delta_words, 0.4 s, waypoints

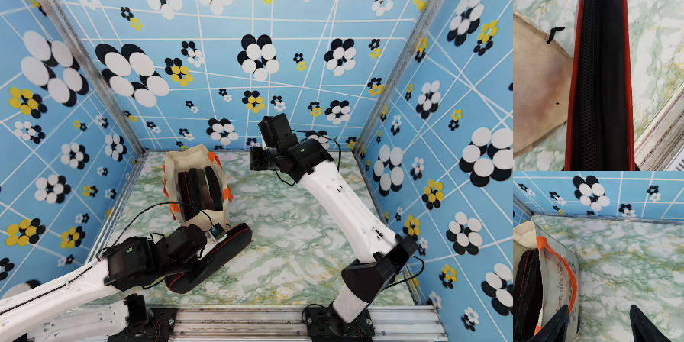R 12 474 443, -31 69 65, 95 21 24, 58. L -144 627 193, 35 87 34, 63 4 -77, 25. Camera 798, 0 77 64, 100 0 0

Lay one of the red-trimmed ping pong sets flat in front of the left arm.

R left 53 up 10 near 27 tipnear 10 ccw 4 tipleft 3 close 1 L left 63 up 12 near 17 tipaway 1 cw 22 tipleft 9 close 25
